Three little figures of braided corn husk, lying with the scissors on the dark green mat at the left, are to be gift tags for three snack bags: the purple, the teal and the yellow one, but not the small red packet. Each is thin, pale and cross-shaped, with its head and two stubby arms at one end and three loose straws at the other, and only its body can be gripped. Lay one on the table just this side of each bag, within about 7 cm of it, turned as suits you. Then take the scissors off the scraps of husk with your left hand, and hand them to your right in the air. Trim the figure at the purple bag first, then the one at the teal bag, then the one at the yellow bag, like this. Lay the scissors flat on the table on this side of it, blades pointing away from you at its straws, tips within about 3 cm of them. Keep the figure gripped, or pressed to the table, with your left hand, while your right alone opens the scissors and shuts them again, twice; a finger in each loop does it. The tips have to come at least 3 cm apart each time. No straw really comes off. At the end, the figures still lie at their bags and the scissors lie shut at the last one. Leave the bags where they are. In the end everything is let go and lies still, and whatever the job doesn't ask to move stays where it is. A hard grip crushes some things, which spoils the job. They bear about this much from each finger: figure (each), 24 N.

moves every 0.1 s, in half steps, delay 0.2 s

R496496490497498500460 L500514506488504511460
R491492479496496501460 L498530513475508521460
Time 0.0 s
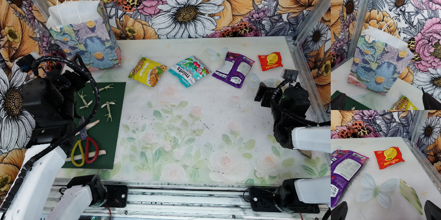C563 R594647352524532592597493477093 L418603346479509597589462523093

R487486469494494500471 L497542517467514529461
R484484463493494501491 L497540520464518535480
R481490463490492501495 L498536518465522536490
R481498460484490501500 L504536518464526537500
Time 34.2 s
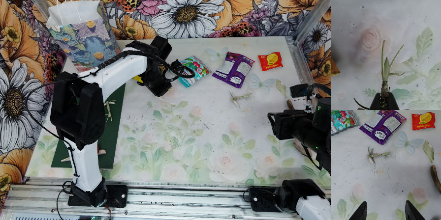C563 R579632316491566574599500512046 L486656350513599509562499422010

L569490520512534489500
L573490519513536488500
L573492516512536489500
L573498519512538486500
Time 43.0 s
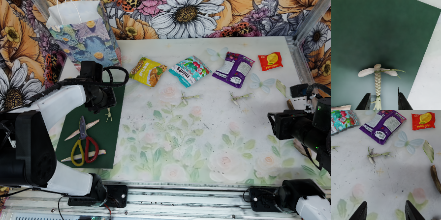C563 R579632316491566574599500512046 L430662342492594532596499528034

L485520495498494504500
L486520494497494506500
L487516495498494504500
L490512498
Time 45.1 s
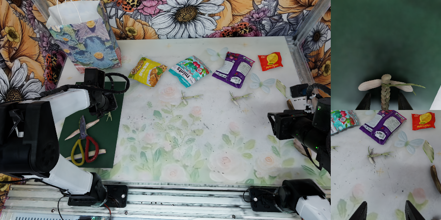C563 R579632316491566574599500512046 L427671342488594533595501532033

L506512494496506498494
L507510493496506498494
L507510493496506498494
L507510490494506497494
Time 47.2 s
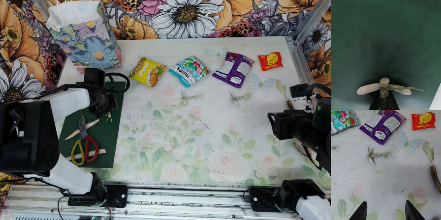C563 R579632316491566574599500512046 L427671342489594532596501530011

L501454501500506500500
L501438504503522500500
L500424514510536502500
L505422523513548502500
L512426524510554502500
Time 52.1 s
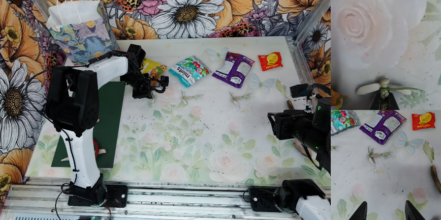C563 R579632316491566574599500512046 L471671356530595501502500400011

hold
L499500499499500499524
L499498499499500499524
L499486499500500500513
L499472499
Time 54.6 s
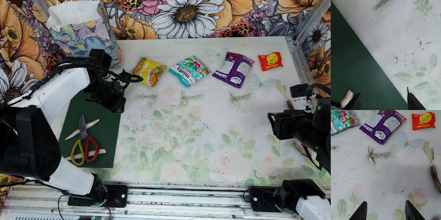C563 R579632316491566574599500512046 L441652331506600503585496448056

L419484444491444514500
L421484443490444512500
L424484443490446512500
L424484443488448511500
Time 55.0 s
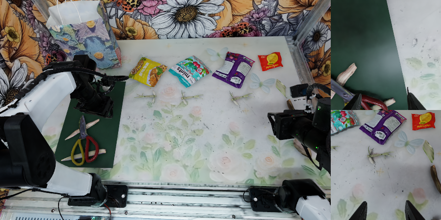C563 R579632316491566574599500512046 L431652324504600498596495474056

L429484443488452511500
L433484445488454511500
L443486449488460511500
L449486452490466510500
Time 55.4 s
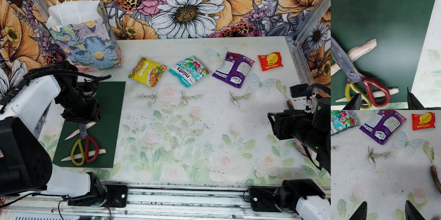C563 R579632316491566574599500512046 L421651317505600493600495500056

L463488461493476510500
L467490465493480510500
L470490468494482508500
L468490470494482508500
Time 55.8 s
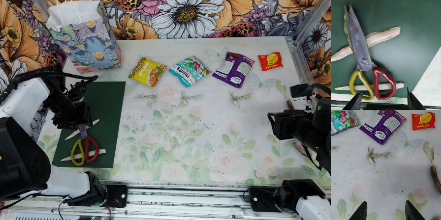C563 R579632316491566574599500512046 L415651312506599489599496517056

L472490471494484508500
L478494474494486508500
L479498473494486508500
L479502473494484508500
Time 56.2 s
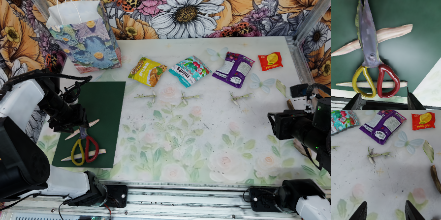C563 R579632316491566574599500512046 L412651311507599488597496524056

L477502475494484508500
L481498483496488510500
L483496488497492508500
L485496490497494508500
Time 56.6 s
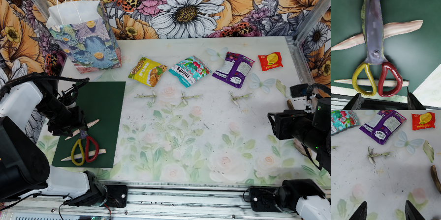C563 R579632316491566574599500512046 L411653308509599486595496530056

L485496490497496508500
L485496490497496508500
L485496490497496508500
L488496490497498508500
L492496491498498507500
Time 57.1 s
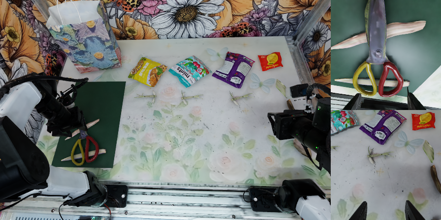C563 R579632316491566574599500512046 L410653308508599486595497532056

L494496494
L499496496
L499494499
L500496500
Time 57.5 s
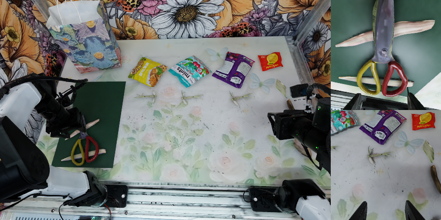C563 R579632316491566574599500512046 L409653307505599485594500533056

hold
hold
hold
L497516511499500499500
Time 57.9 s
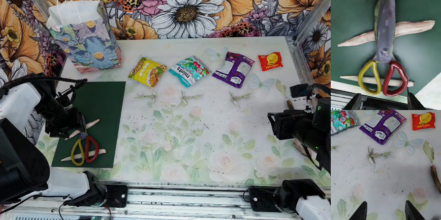C563 R579632316491566574599500512046 L409652307505599485594500533056

L492534524496500498500
L489546532494500497500
L486552538494500497500
L486544538
L486538538501502501500
L489536532
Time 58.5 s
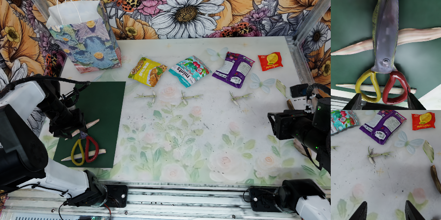C563 R579632316491566574599500512046 L408659308507598480594500533056

L492536527
L494536522
L497538514
L500540508
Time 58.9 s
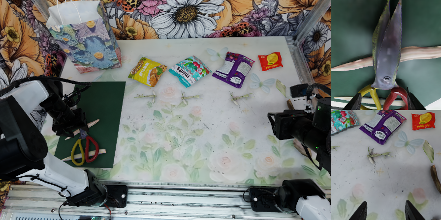C563 R579632316491566574599500512046 L407663311507598480594500533056

L500540506
L500532508
L500530508
L500528506
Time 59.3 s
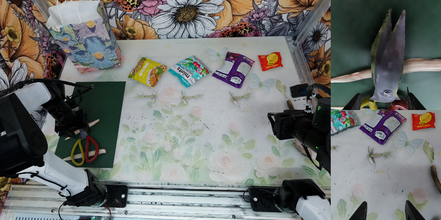C563 R579632316491566574599500512046 L407667312506598481594500534056

L501528504
L501524504
L501520504
L501510504
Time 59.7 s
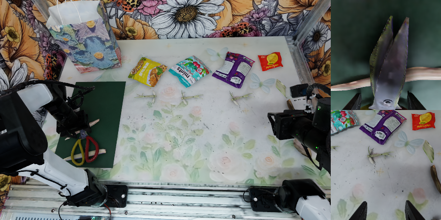C563 R579632316491566574599500512046 L406669312506598482594500534056

L503502503
L503502500
L503502500
L501504501
L503504503
L503504503
L501504501
L501504501
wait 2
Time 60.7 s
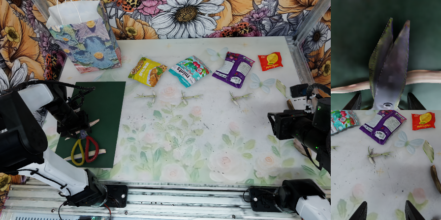C563 R579632316491566574599500512046 L406670312506598481594500533056

hold
hold
L500500503500500500460
L501500504500500500460
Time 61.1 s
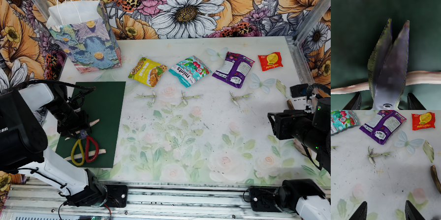C563 R579632316491566574599500512046 L406670312506598480594501533056

L500500503500500500463
L500500503501498499465
L500500503501498499465
L500500503501498499465
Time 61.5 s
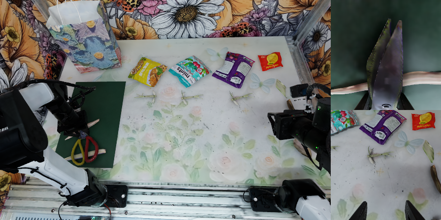C563 R579632316491566574599500512046 L407670312506598480594501533036

L503470503
L506440503
L508414500501500501490
L510424493
L533426488
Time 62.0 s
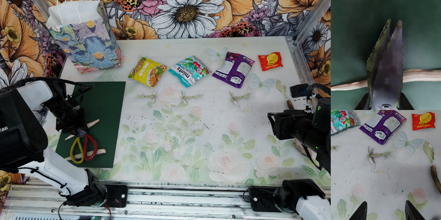C563 R579632316491566574599500512046 L406667314506598481594501533036

L551430487497498500490
L565424493
R479500495499498499500 L575434497500496503490
R458500493497496500500 L583450501501494504490
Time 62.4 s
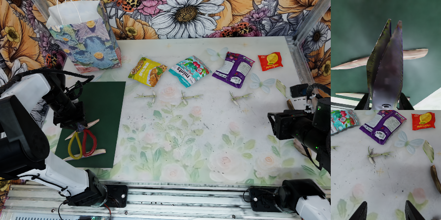C563 R579632316491566574599500512046 L410657316504598482595502532036

R444500490496496498500 L592468498500492503490
R469500494 L565478493500490500490
R476498495499508499500 L562482499503488500490
R472494497501510499500 L566482503506488500490
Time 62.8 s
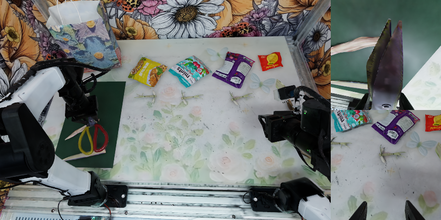C563 R572633315485567573598500520046 L422652318501598482596505529036

R456492495501504499500 L582482508507492502490
R472490499501506499500 L565482507506492500490
R477488502504510499500 L562484513507490499490
R469486502506510500500 L565486516507488499490
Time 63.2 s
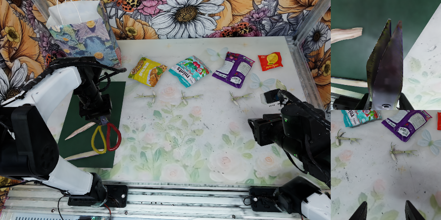C563 R563634313483569571597499524046 L435651319499598482595506530036

R452486499508504500500 L580490517507490502490
R467484503507508502500 L565496513504494502490
R472480508511510503500 L563498511504492499490
R464476509513510505500 L566498514504490499490
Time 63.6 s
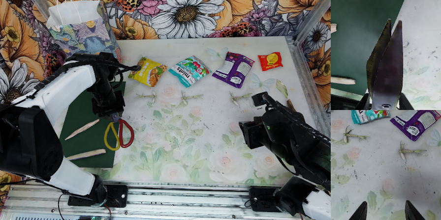C563 R556636311483570570596497527046 L446650321498599486595506531036

R449478504513506505500 L580496520506490500490
R462476506511506506500 L565498516506494500490
R462476509513508507500 L563498514504492499490
R457480507513508507500 L565498513504490499490
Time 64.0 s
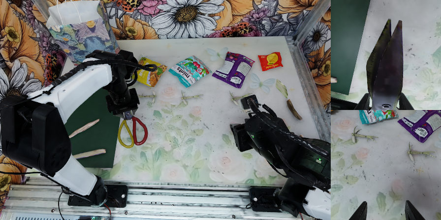C563 R550636310482569570596496528046 L456650323498599487594506532036

R445478506514506506500 L579496519504492499490
R432478504515504507500 L589498518504494499490
R429478504517506509500 L586498518506492497490
R443476507515506510500 L563498511503492497490
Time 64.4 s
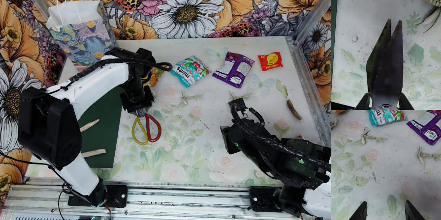C563 R540636309481568571595495530046 L470650326498600490594505533036

R439478508515508510500 L561496511503492497490
R433482511514506512500 L565496513503492497490
R425488508515504510500 L566496514503494497490
R429494510514504512500 L564498506
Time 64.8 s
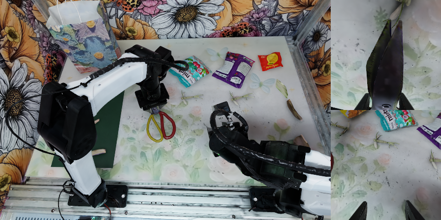C563 R531636308479565573595495531046 L480651329498600493594504534036

R440494516514504512500 L552498503499494499490
R446492519514504512500 L542498501499494499490
R463488516512506510500 L526496498
R467488515511504509500 L521496496
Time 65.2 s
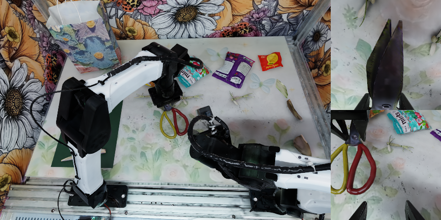C563 R519639308476562575594496533046 L493651332500600496593501536036

R470490515508504509500 L520496498
R473494515510504507500 L521498499
R478494512508504506500 L516498496
R483494511507504504500 L513498493
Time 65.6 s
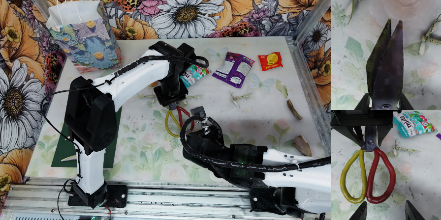C563 R515640309475560576594498533046 L497651333501600497593501537036

R484496512507502504500 L513496493
R484498512508502503500 L514498495
R483500514508502503500 L516498496499498499490
R487502512507502502500 L514498495
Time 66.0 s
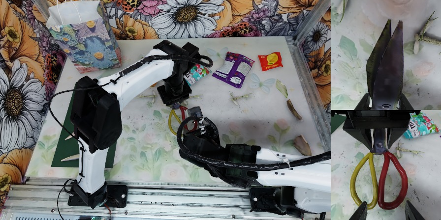C563 R512641310473559577594499533046 L500651334501600497593501537036

R493500510506502500500 L509498495
R497498508504502499500 L504498496
R500498506504502499500 L500498494
R501498504506502497500 L502498496
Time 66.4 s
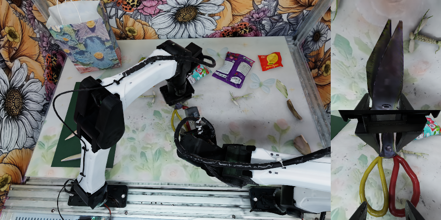C563 R510642311472557577594501534046 L502651334501600497592500538036

R501498504506502497500 L500498494
R503500506504504496500 L500498494
R503500506 L500498497
R503500503 L500498497
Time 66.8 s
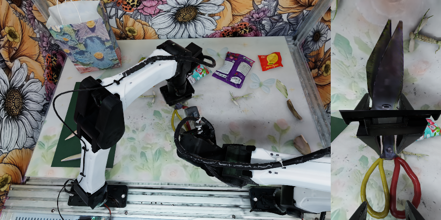C563 R510642311471557577594501534046 L502651334501600497592500538036

R501496501
R499494501
R499496501
hold
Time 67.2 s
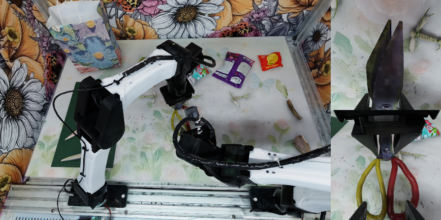C563 R510642311474556579595499533046 L502651333501600496592500538036

hold
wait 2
R498510507500498500500
R498520518501498501500
R495526524503496503500
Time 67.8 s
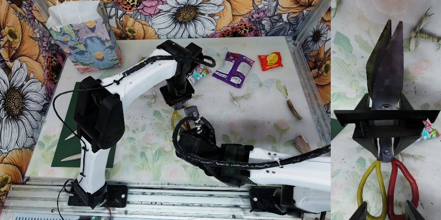C563 R510642312474555579595499532046 L502651333501600496592501538036

R495532527504496504500
R495534524503496506500
R491530522503494506500
R493520515501494507500
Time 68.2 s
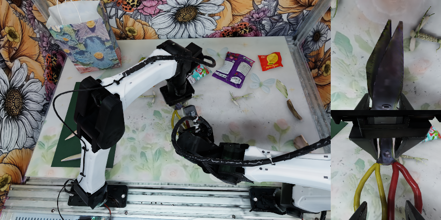C563 R509644314473554580594498533046 L502651333501600496592501538036

R493518515500496506500
R494518514500496506500
R495522515
R497520514
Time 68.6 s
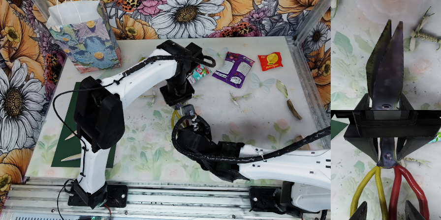C563 R508647317472552581594498534046 L502651333501600496592501538036

R497520514
R497520514
R498518510
R500512506
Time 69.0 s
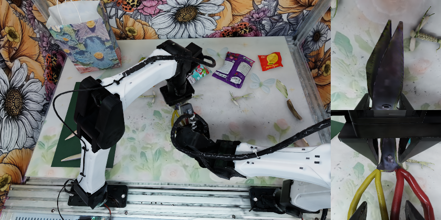C563 R507648319471551581594498534046 L502651333501600496592501538036

R500508503
R501508501
R503508503
R503510503
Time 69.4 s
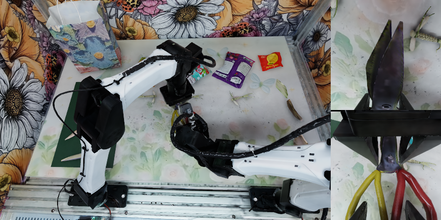C563 R506649320471551581594498534046 L502651333501600496592501538036

R504510502
R504508499
R501506499
hold
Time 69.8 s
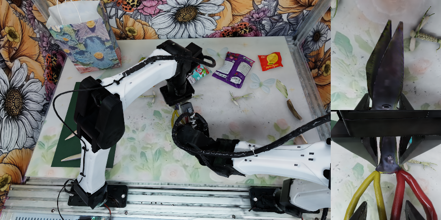C563 R507650320470552580594500535046 L502651333501600496592501538036

hold
hold
hold
R501502499500500500460
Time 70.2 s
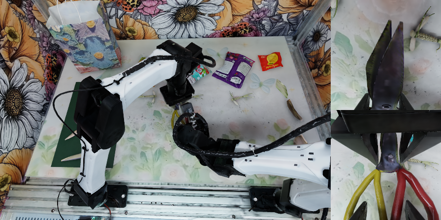C563 R507650320469552580593500536046 L502651333501600496592501538036

R503502500500500500460
R499500499500500500470
R497500497500500500470
R497500497500500500470
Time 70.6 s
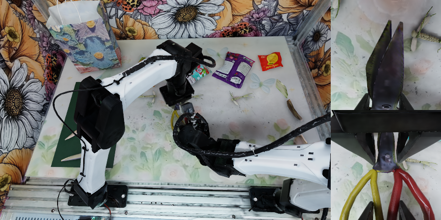C563 R507650320470552580594500535030 L501651333500600496592501538036

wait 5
L503500500499500499517
L503500500499500499517
L503500500499500499516
R500494503 L496504501
R499492501 L492506500
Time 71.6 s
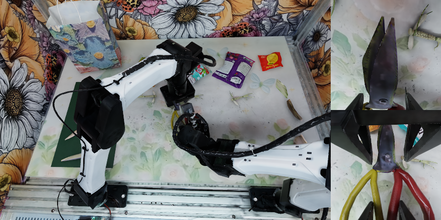C563 R507651320471552580594499535030 L503650333503600495592499538051

R499492501 L493506498
R499492501 L493506498
R499500501 L493490498
R499510501 L492472500
R527516496499504501490 L506460503504512499500
R558522491496510498490 L517458506507522493500
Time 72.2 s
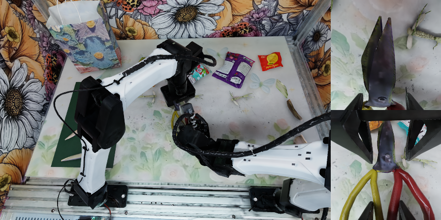C563 R507651320471552580594499535030 L503650333503600495592499538052

R562520490496510496490 L516472502506524494500
R571498493497512500490 L528486503507530493500
R579486496497516500490 L541498502507536490500
R579490496496516498490 L542504504507534490500
